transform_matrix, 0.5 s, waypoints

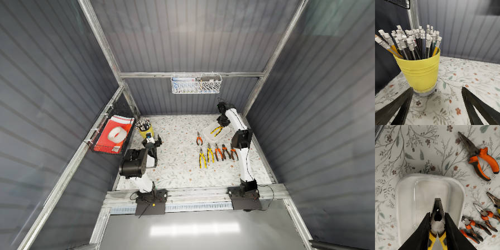R 504 -265 111, 13 -18 -97, -75 -66 2, 24. L 401 344 117, 96 21 -16, 22 -97 4, 89. Camera -119 76 884, 64 -2 -77, -4 -100 0
right matrix: 0.643 -0.755 0.132 0.504 -0.733 -0.656 -0.181 -0.265 0.223 0.020 -0.975 0.111; gripper: 0.024
left matrix: 0.145 0.223 0.964 0.401 0.069 -0.974 0.215 0.344 0.987 0.035 -0.156 0.117; gripper: 0.089

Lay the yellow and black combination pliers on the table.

right matrix: 0.629 -0.761 0.160 0.500 -0.738 -0.649 -0.185 -0.267 0.245 -0.002 -0.970 0.137; gripper: 0.000
left matrix: 0.144 0.222 0.964 0.401 0.069 -0.974 0.214 0.344 0.987 0.036 -0.156 0.117
